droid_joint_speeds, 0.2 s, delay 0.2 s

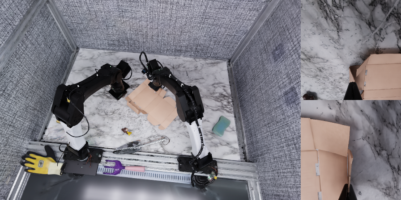R joints 31 135 108 -45 9 -26, 466 -53 33, 36 3 -93, 77 -57 28, 1. L joints -25 110 85 -62 2 -78, 332 141 87, 5 -6 -100, 79 -60 7, 0. Camera -106 -50 915, 46 3 -89, 9 -100 2

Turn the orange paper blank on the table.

[0.01, 0.02, 0.04, -0.03, 0.00, 0.00, 1.00, 0.00, 0.00, -0.01, 0.01, 0.00, 0.01, 1.00]
